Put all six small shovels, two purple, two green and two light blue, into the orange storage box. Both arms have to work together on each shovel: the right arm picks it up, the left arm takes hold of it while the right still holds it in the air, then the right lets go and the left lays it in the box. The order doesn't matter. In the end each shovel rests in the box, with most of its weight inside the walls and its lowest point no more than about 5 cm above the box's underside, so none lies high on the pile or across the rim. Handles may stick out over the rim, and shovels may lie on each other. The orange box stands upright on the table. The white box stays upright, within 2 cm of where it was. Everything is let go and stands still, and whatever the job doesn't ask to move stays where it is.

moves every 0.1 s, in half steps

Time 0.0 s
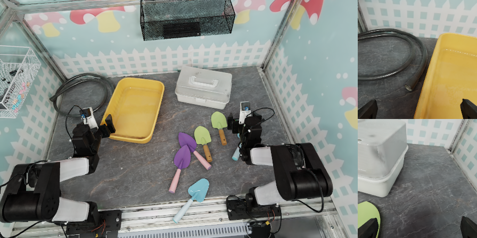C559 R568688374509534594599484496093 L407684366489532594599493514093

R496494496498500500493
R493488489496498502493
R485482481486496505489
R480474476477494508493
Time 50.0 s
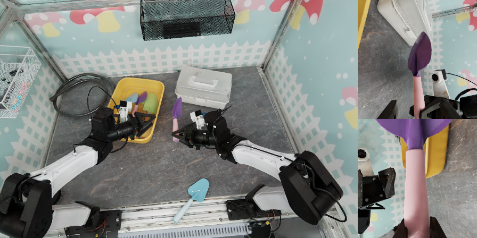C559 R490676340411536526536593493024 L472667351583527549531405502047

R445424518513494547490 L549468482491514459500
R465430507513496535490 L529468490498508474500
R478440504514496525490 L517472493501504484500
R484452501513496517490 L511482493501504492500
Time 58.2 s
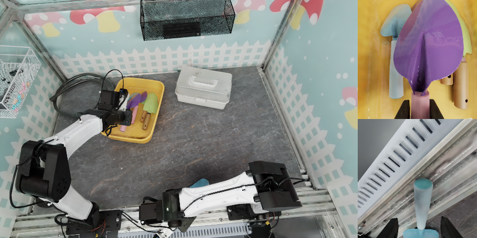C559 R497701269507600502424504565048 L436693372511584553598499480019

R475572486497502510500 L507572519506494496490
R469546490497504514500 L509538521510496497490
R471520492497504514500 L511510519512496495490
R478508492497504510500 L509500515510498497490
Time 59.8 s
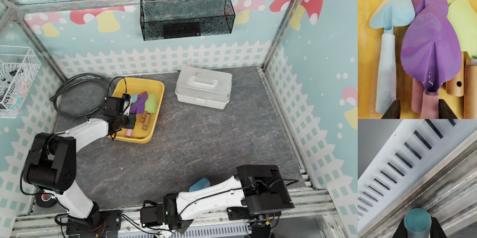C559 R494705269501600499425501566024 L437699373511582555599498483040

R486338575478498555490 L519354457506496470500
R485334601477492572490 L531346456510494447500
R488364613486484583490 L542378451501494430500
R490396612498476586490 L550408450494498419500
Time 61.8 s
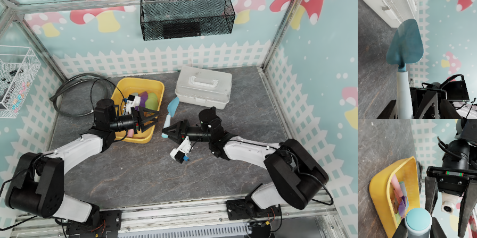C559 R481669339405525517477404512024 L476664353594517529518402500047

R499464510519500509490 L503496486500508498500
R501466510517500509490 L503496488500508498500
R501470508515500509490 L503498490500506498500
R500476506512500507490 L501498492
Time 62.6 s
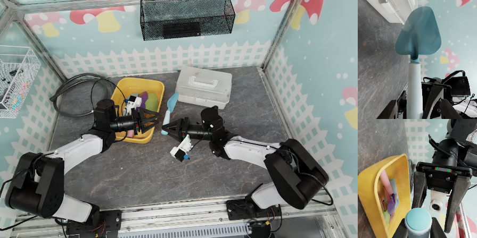C559 R481665340404519519481402504024 L476664351595516525517401500047

hold
L521504514
L542508527
L559512538502496500500
L563506549504492500500
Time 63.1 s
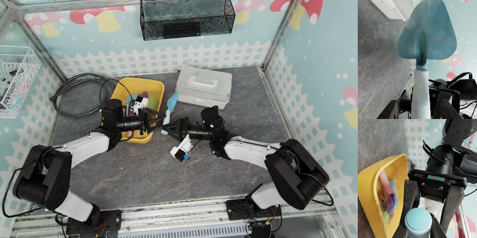C559 R481665340404519519481402504024 L483667352596517522517401501047

L545494545506490498500
L531488540506490498500
L514486531504490498500
L508488525504492500500
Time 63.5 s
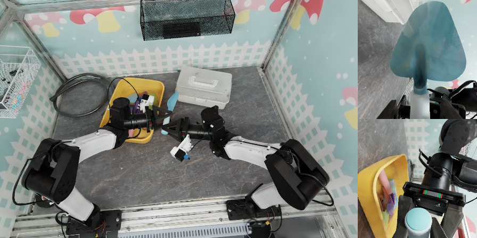C559 R481665340404519519481402504024 L488667355596516524517401499047

L505492520502492500460
L505492520502494500460
L505494518502494500472
L503492518504494500481
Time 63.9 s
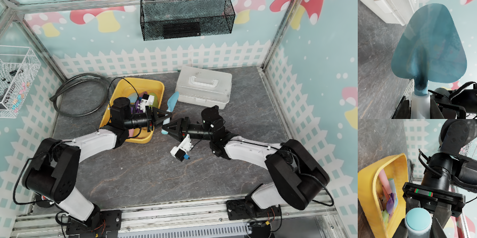C559 R482664340404519519481402503024 L488667356596516524517401500019

L501494510502496500481
L500496504500498500481
L498500498
L496502494
R500504500498500498526 L496502494
R500504500498500498526 L498504494
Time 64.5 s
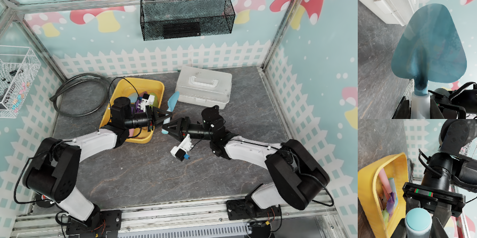C559 R482665341404519519481402504037 L489667356595516525517401500019

R506502498498500498522 L478504498500496502490
R510498499 L458504501502496504490
R522494496 L413510512512480523490
R535496491 L374512519525466542490
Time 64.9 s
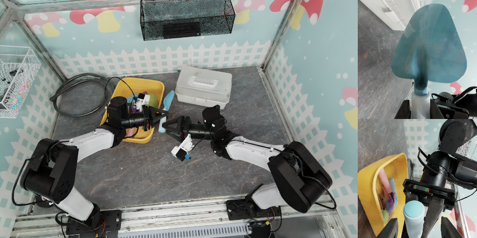C559 R483663340404519520481402504049 L482668359593521532522402500019

R545500489 L358512522531460564490
R551508484 L358524524532460579490
R550514480496496496500 L366546524523466594490
R550514480494494496500 L368556526517470601490
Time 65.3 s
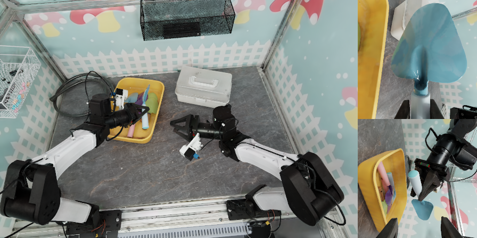C559 R491660340404518521483402502049 L461668365572542555554416493019

R550514478494494496500 L368554524508480607490
R550516478494494496500 L366552518504486611490
R548518475494494496500 L364552516494494612490
R548518475494494496500 L367566514484500613490
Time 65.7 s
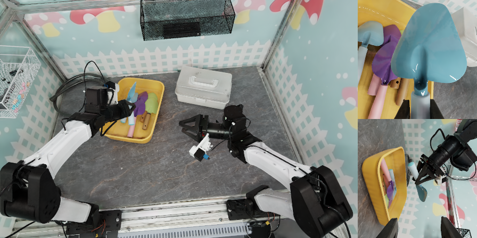C559 R499658339404517522483402501049 L444672372539567563588453495019

R542518477492494497500 L373576509474506602490
R538520479492494497500 L380576499469508592490
R526522480492494497500 L402562491475508566490
R517524483492494497500 L423544488483508543490
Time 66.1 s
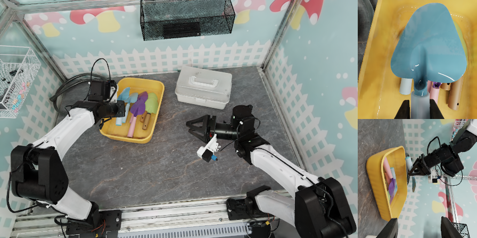C559 R505657337404517521483402502049 L430681375510583554599490496019

R509522485492494497500 L449526486488506525490
R507522488492496497500 L469514490493504514490
R505522490494496498500 L483510489493504510490
R503520492 L489508489496502506490
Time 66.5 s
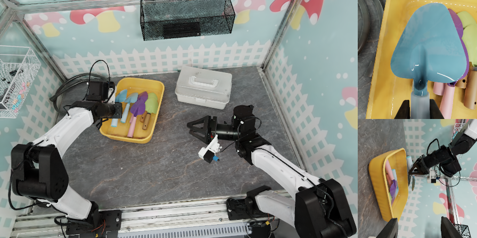C559 R505657337404518520482402502049 L426683374506585553600497494019

R503518492 L489508489496502506490
R503518492 L489506491496500504490
R502518494 L491508489494500504490
R502512496 L493506491
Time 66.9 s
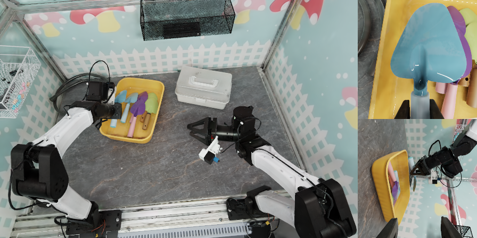C559 R505659336403519519482402503049 L425683374504586551600499494019

R502506498 L496504494
R500504500
hold
hold
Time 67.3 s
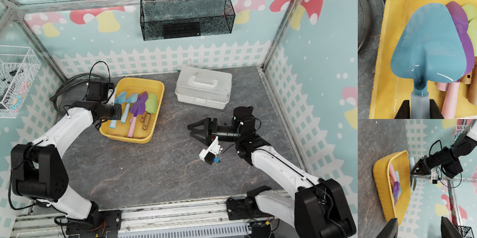C559 R506660335403519518482402504049 L425684373504586550600499494019

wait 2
L499530508500498498490
L501564514500496498490
L501592518500494498490
L503606518498494498490
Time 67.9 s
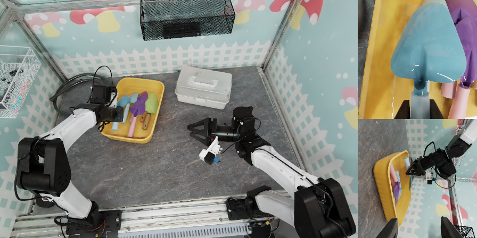C559 R506660335404519518481402504049 L425694374503588548600499494019

L503576518502494498490
L505544520508496499490
L505516516510496497490
L505508512508496497490
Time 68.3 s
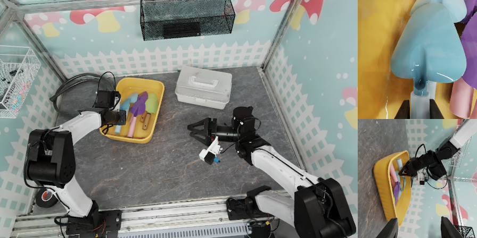C559 R506660335404519518481402504049 L424701376503587549600500495019

L504510506504496496490
L504514500
L504512496500498498523
L504510496500498498523
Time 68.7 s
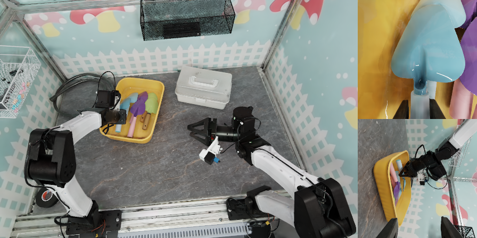C559 R506660335404519518481402504049 L425701377503587550600499496031

L503492488500498498519
L503476482
L503424460
L502374440
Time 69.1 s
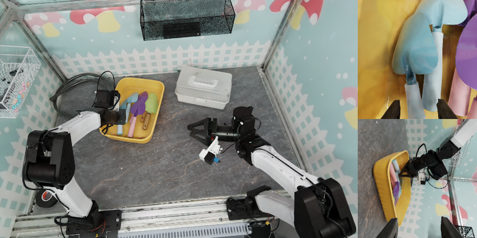C559 R506660336403519518482402504049 L424697375503587549600499496041

L501348432502498498508
L501350432500498498508
L501402438494498500505
L502448444488498501500
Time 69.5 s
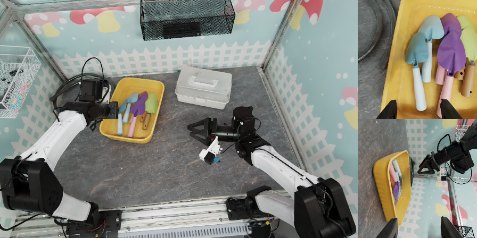C559 R506660336403519518482402504049 L423674369503584554600499497048

L503486456486500501500
L506494468490500499500
L505490480
L507486488
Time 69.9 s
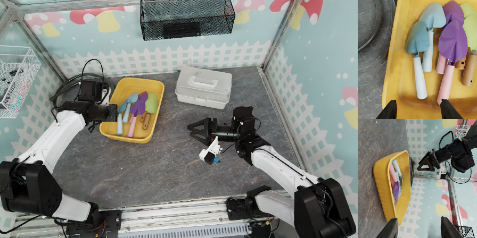C559 R506660336403519518482402504049 L423675365502587549600499497048

L507484492
L507482492
L506484494
L504486496
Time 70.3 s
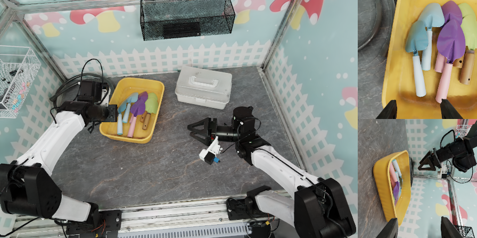C559 R506660336403519518482402504049 L424673364502587549600499497048

L502492500
hold
hold
hold
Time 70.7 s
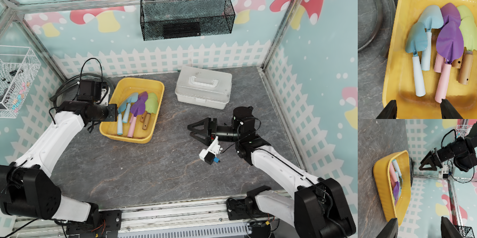C559 R506660336403519518482402504049 L424673364502587550600499498048

hold
hold
hold
hold
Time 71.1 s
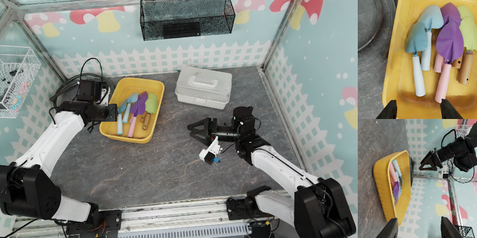C559 R506660336403519518482402504049 L424673364502587550600499498048

hold
hold
hold
hold
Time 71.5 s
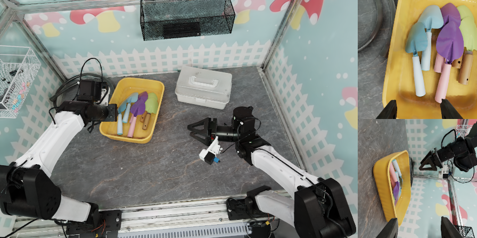C559 R506660336403519518482402504049 L424672364502587550600499498048

hold
hold
hold
hold
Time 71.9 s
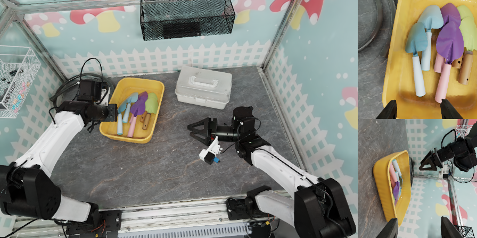C559 R506660336403519518482402504049 L424672364502587550600499498048

done
